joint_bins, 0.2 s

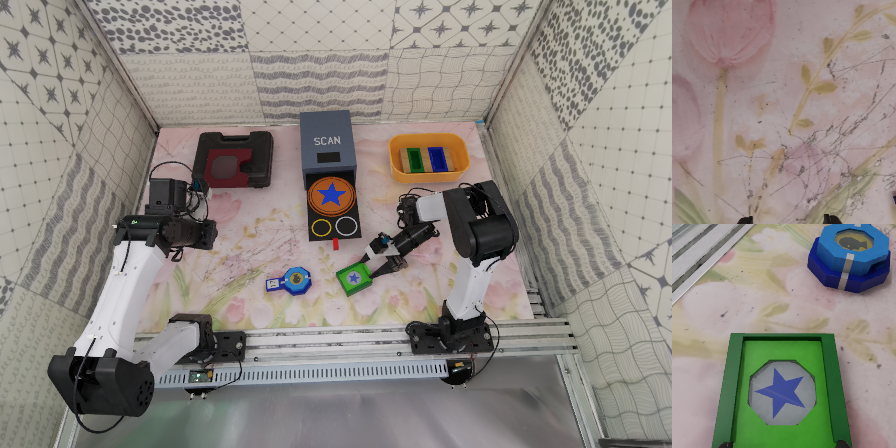R joints 14 107 48 -50 -57 -113, 184 -116 41, -36 78 -51, 90 43 1, 42. L joints -4 55 53 -59 3 7, 231 281 178, 46 -9 -88, -21 -98 0, 34. Camera -187 -10 941, 49 -2 -87, -4 -100 0

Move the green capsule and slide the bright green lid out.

128 131 128 131 128 128 120 128 128 128 128 128 128 99
